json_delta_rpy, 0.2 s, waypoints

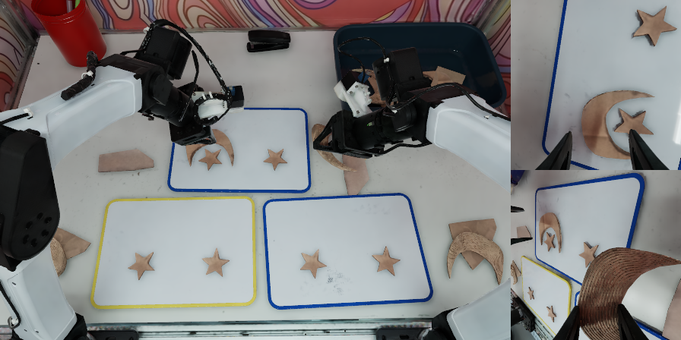R 347 -133 103, 20 58 -79, 15 -81 -56, 36. L 408 97 73, 22 -37 -90, -97 -17 -17, 53. Camera -11 -3 718, 45 0 -89, -1 -100 -1

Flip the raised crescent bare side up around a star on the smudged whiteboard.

{"right": {"position": {"x": 5.0, "y": 27.1, "z": 25.2}, "rotation": {"roll": 12.0, "pitch": 4.7, "yaw": -1.5}, "grip": 0.26}, "left": {"position": {"x": -1.4, "y": -15.5, "z": 32.3}, "rotation": {"roll": -13.1, "pitch": -10.4, "yaw": -3.9}, "grip": 0.62}}
